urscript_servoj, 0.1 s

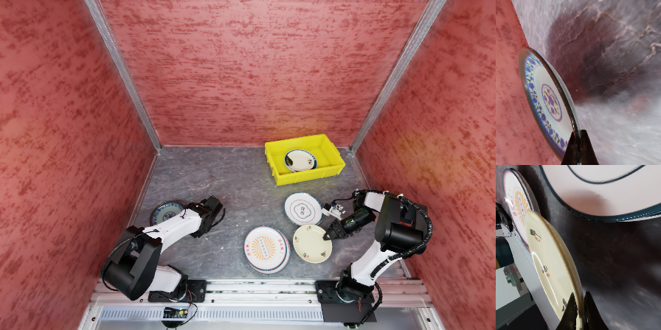R joints -20 102 53 -75 -35 -50, 183 -272 58, -24 69 -69, 22 -65 -73, 6. L joints -27 80 39 -49 -46 0, 233 325 75, 33 65 -69, -32 -61 -73, 5. Camera -121 59 889, 64 -1 -77, 0 -100 1
servoj([-0.3511, 1.7773, 0.9236, -1.3105, -0.6148, -0.8795]) # right
rq_move(238) # right
servoj([-0.4629, 1.3979, 0.6822, -0.8515, -0.8103, -0.0038]) # left
rq_move(241) # left

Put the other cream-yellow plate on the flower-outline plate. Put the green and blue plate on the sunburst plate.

servoj([-0.3641, 1.7658, 0.9977, -1.3974, -0.6261, -0.8326]) # right
rq_move(255) # right
servoj([-0.5878, 1.4313, 0.7333, -0.8858, -0.8058, -0.0153]) # left
rq_move(255) # left
